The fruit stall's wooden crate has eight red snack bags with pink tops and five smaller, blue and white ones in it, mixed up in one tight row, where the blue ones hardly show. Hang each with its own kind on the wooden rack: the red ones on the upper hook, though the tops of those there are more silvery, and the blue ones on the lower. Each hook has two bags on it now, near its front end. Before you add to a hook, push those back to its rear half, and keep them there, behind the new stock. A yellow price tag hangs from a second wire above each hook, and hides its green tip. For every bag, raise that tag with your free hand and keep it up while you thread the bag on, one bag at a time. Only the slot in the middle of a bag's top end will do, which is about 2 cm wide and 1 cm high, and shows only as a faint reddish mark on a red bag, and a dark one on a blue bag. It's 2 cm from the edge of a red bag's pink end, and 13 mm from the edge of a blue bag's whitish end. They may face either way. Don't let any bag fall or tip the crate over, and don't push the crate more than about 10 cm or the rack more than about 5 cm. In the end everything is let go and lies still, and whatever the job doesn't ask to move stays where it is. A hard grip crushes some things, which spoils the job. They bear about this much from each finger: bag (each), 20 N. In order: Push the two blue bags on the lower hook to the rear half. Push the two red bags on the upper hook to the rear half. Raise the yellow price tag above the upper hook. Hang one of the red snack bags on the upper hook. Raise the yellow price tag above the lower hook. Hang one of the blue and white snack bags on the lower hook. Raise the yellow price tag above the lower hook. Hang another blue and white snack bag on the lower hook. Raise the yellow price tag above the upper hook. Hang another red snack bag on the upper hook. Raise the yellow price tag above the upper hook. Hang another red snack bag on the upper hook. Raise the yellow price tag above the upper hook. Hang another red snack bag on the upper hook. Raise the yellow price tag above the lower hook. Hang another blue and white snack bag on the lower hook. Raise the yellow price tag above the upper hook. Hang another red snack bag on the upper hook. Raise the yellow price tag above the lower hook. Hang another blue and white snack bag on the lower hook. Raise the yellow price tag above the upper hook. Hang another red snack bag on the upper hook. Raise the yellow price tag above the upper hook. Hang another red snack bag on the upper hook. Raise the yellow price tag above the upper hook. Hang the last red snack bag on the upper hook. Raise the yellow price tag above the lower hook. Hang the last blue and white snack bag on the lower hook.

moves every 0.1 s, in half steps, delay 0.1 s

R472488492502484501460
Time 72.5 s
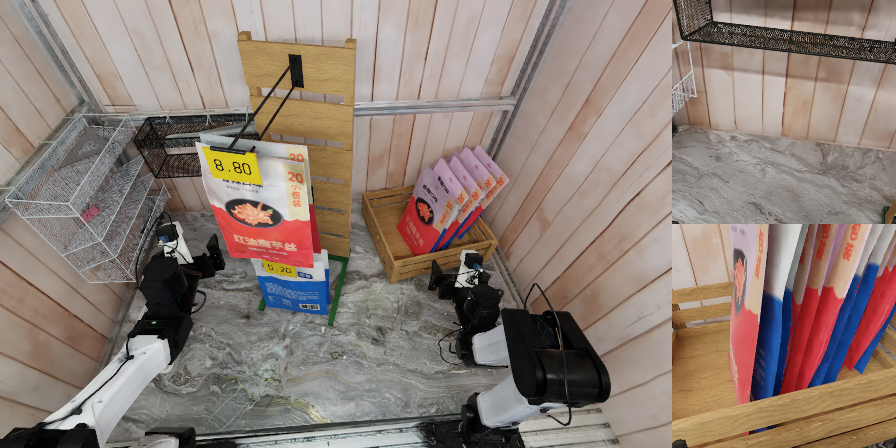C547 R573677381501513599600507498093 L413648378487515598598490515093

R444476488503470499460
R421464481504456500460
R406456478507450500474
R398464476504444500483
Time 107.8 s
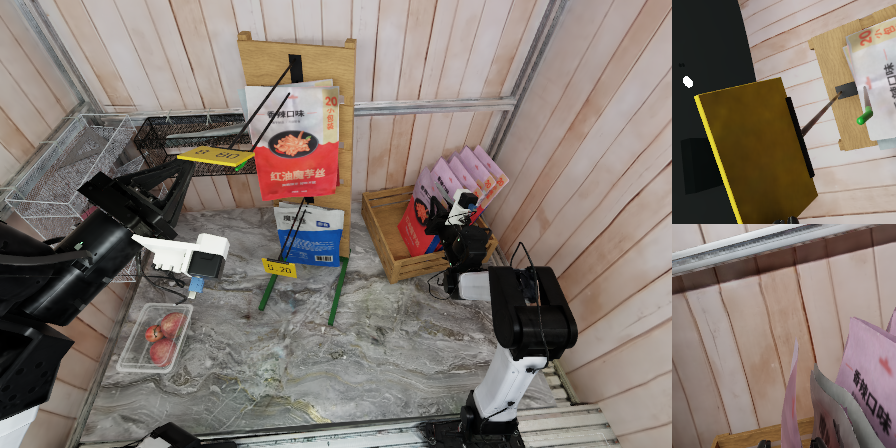C547 R564650414485484598596522518019 L453557336555478580480590539002

L497496501
hold
hold
hold
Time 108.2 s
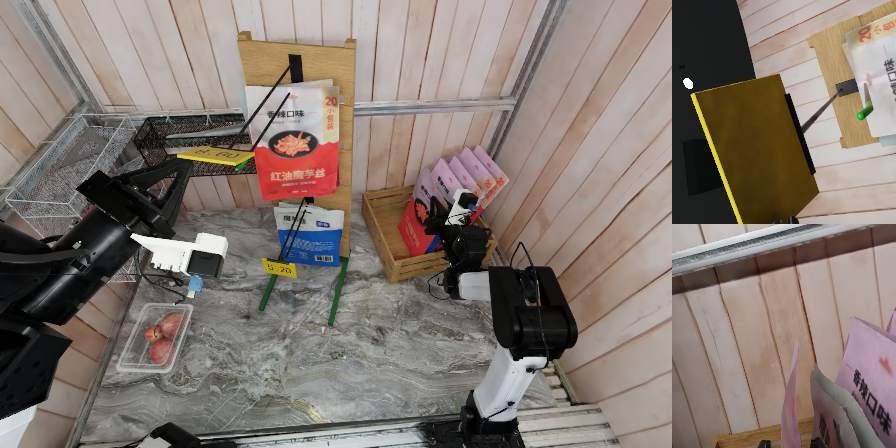C547 R564650414485484598596522518019 L453557336555478581478589539002

hold
R500498500500498500487
R500498500500498500487
R500498500502500501495
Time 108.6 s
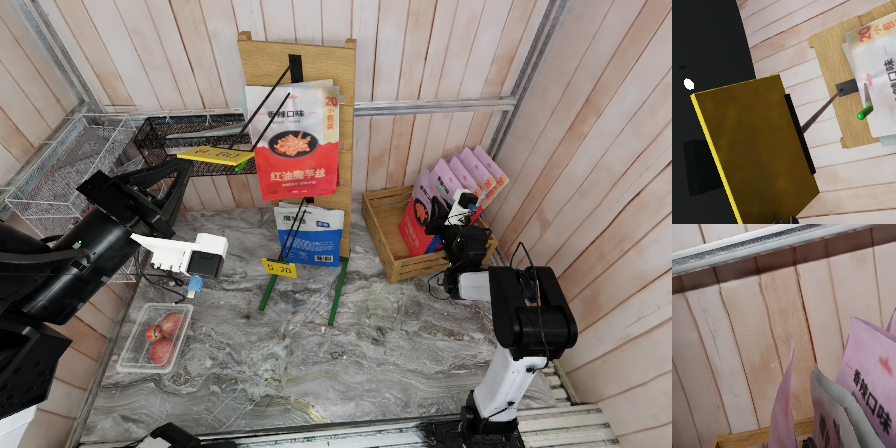C547 R564651414485485598596522518008 L453557336555478581478589539002

R498488496506498501500
R499482497507498500500
R499482497507498500500
R500482496507500500500
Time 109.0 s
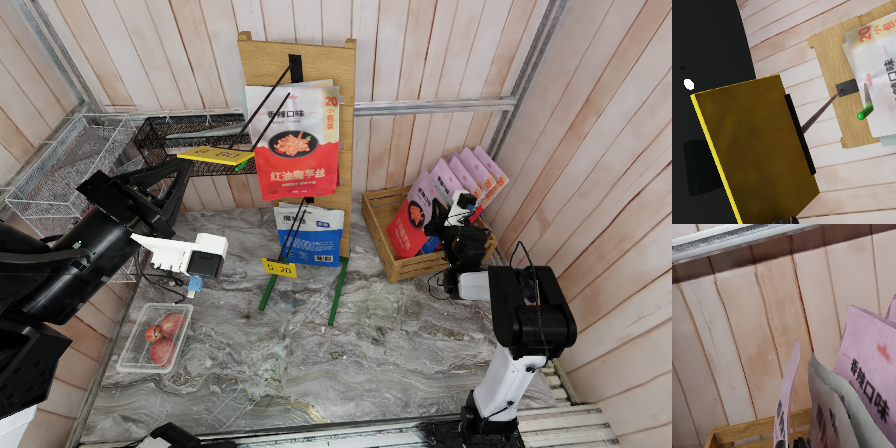C547 R564652414485486598596522518003 L453557336555478581478589540002

R500482496506500501500
R502484497506500501500
R502484497506500501500
R502484497506500501500
R502486497506502501500
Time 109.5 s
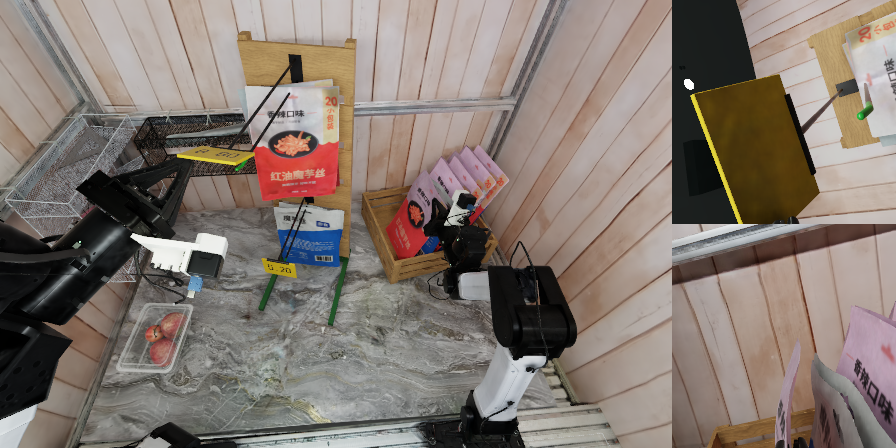C547 R563652414484486598596522519003 L453557336555478581478589540002

R504486498506502501500
R504486498
R501490498
R501494498
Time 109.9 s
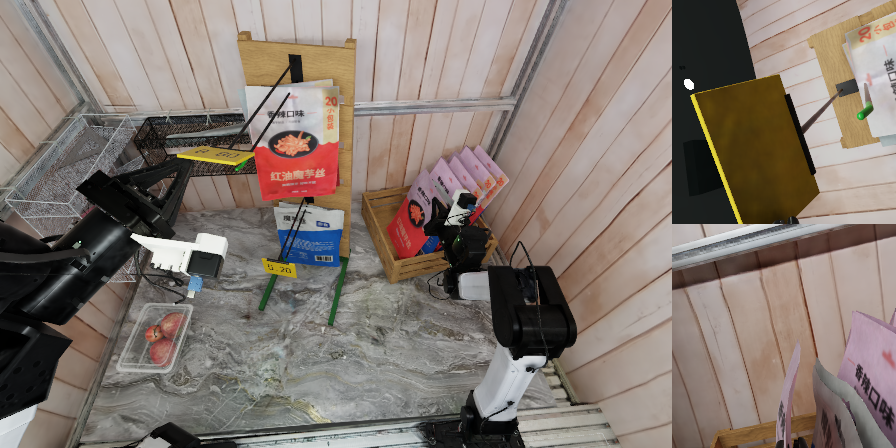C547 R563651414484484598596522519003 L453557336555478581478589540002

R503496499
hold
hold
hold
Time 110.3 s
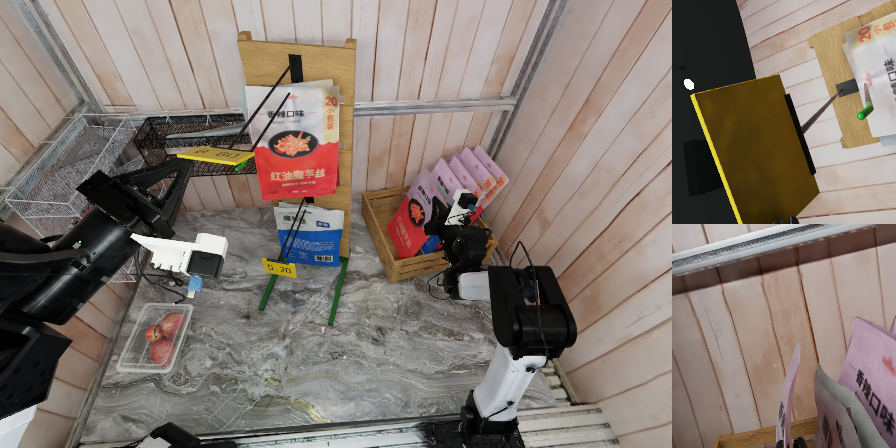C547 R563650414484483597596522519003 L453557336555478581478589540002

R502502501498500499511
R502502501498500499511
R502506501497500498507
R501518503492500498500
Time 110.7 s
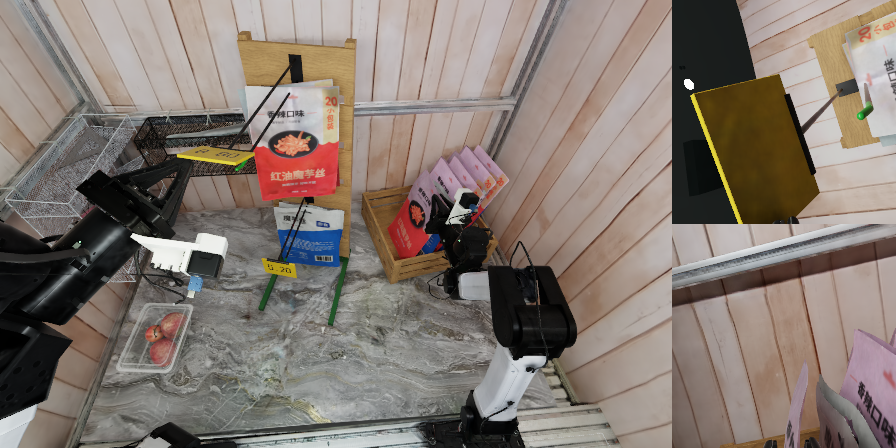C547 R564647414484479597595522520013 L453557336555478581478589540002

R500520504489500498500
R500520504489500498500
R500520504489500498500
R501518503492500498500
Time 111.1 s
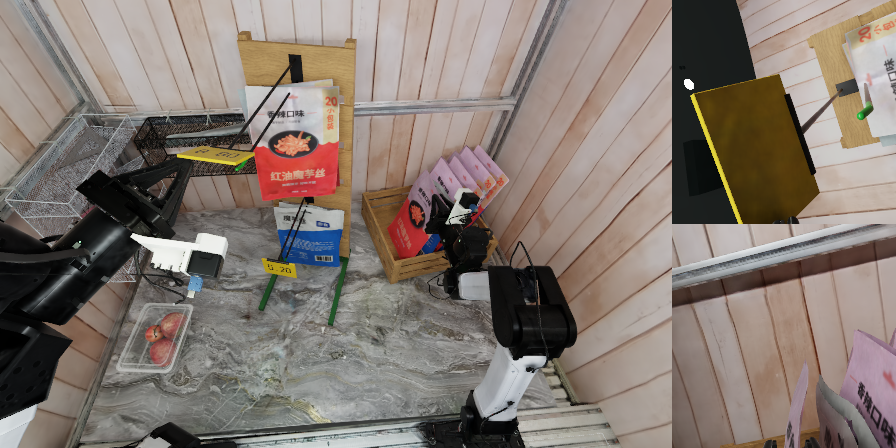C547 R564648414484480597595522520014 L453557336555478581478589540002

R499514502494500499500
R499508502
R497504501
hold
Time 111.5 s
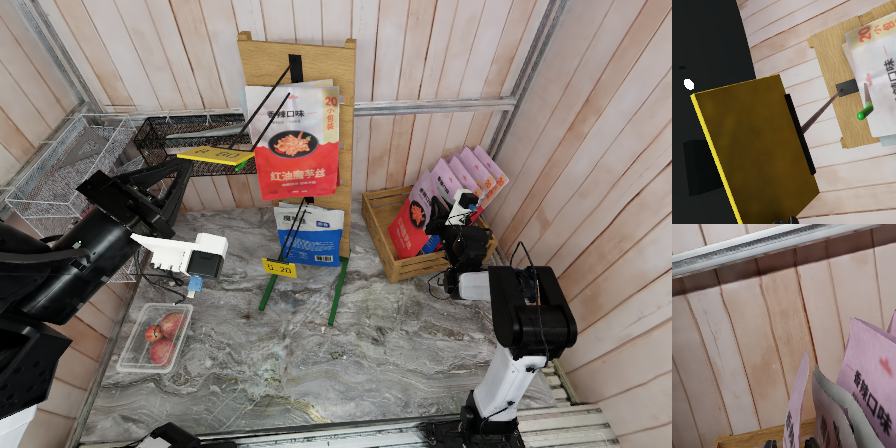C547 R564650414485483597596523519014 L453557336555478581478589539002

hold
hold
hold
hold
R498496499
R498496499
R498496499
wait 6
R500498500502500501492
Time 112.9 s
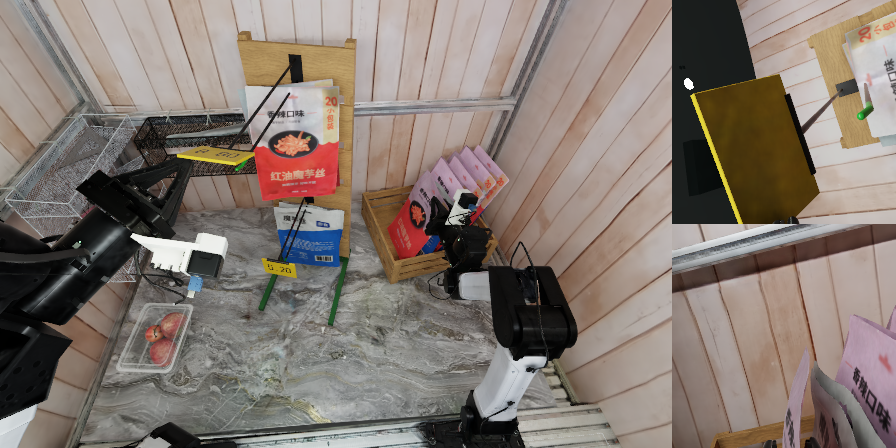C547 R564650414485484598596522519014 L453557336555478581478589539002

R500496500502500501492
hold
hold
hold
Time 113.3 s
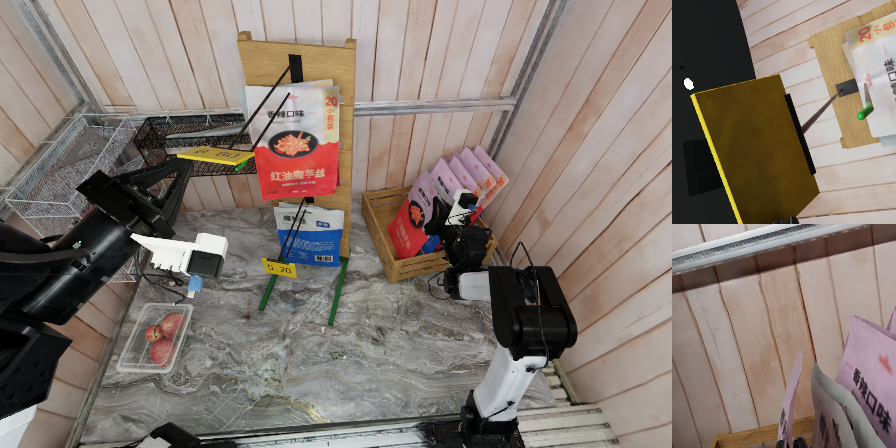C547 R564650414485484598596522519003 L453557336555478581478589539002

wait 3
R500478500
R500458500
R496420500
R492382502
R492348502507500500500
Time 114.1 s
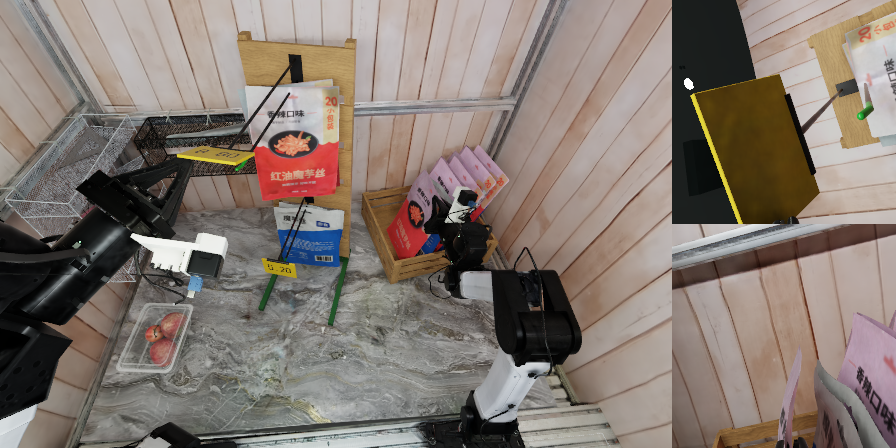C547 R563648414484488598596523518003 L453557336555478581478589539002

R496326500512502500500
R498330496512502500500
R497346493507504500500
R487378464505494499500
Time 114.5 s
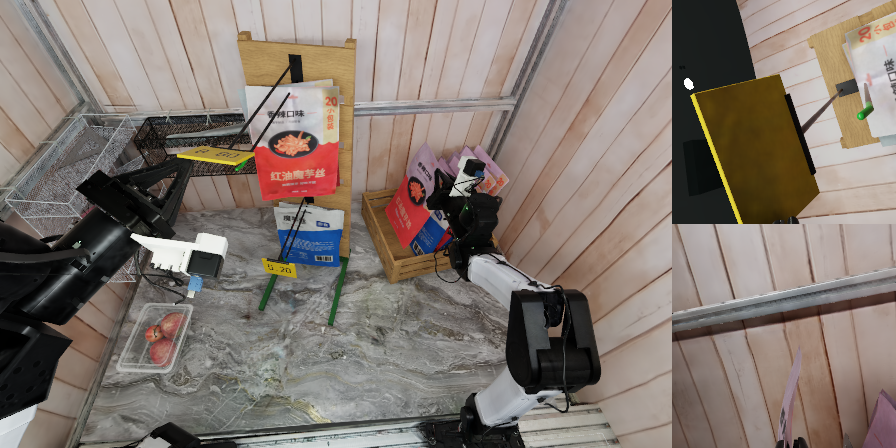C547 R560624415482485597595522521003 L453557336555478581478589539002

R476400435504486498500
R471420415507480497500
R466428409509476496500
R463442410511474497500
